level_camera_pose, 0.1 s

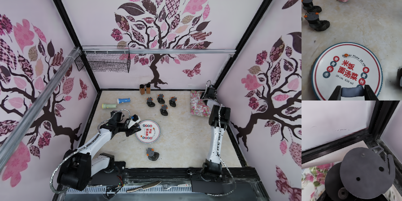R 542 871 775, 35 57 75, 91 -1 -41, 55. L -78 768 384, 81 53 25, 33 -6 -94, 29. Camera 903, 1 78 63, 100 -1 0
R635718444535557575591499459055 L480692346581553525533494406029

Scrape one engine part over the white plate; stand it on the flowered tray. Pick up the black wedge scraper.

R636720444534557575591499459014 L480692346581553525533494406000
